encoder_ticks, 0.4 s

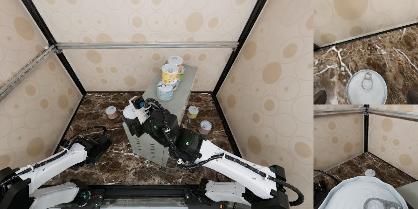R joints 60 71 72 -11 15 1, 242 32 392, 68 71 -18, 72 -69 0, 74. L joints -29 71 36 -68 -57 -107, 188 364 119, 29 80 -53, 94 -34 0, 97. Camera -57 -59 799, 64 -1 -77, -2 -100 0
2727,2854,2863,1923,2215,2062,74,1721,2857,2456,1270,1398,828,97

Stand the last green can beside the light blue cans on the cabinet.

2714,2866,2957,1847,2215,2060,59,1721,2857,2456,1270,1398,828,98
